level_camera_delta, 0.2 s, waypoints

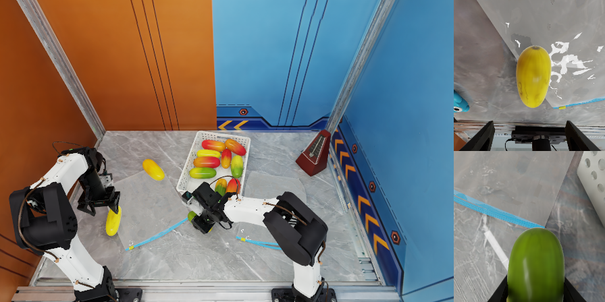R -93 854 387, -42 89 18, 55 9 83, 47. L -428 793 396, 3 97 -24, 99 -1 10, 77. Camera 890, 1 76 65, 100 -1 0

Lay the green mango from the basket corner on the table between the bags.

R503512503501503498530 L500500500500500500501
